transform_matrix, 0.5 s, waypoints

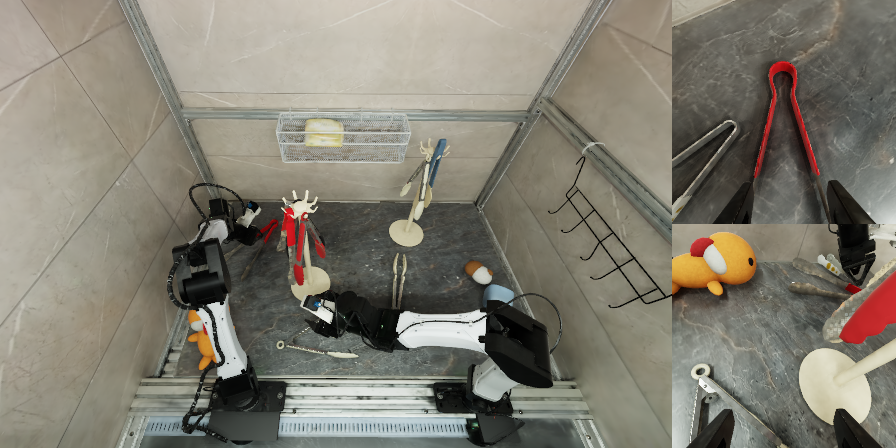R 194 131 142, 42 77 -48, 91 -34 25, 67. L 522 379 66, 54 -33 -78, -50 -87 2, 49. Camera -114 72 885, 64 0 -77, 1 -100 1
right matrix: -0.026 0.906 0.422 0.194 0.544 -0.341 0.767 0.131 0.839 0.250 -0.484 0.142; gripper: 0.067
left matrix: 0.680 -0.497 0.539 0.522 -0.374 -0.867 -0.328 0.379 0.631 0.021 -0.776 0.066; gripper: 0.049

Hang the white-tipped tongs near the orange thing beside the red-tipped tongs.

right matrix: -0.159 0.979 -0.126 0.153 0.756 0.203 0.622 0.136 0.635 0.004 -0.773 0.075; gripper: 0.068
left matrix: 0.679 -0.498 0.539 0.522 -0.375 -0.867 -0.329 0.379 0.632 0.021 -0.775 0.067; gripper: 0.050
